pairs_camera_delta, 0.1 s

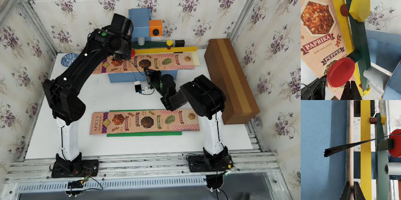R -23 -156 907, -58 -69 44, -1 -53 -85, 4. L -104 -239 814, 15 -17 97, 14 -97 -19, 0. Camera 840, 0 -52 -86

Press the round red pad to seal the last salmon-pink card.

R: position x=+5 y=-3 z=+10 rotation rx=-1.5 ry=+0.4 rz=+1.6 grip=-4 | L: position x=+3 y=+10 z=+27 rotation rx=+1.5 ry=+0.6 rz=-0.4
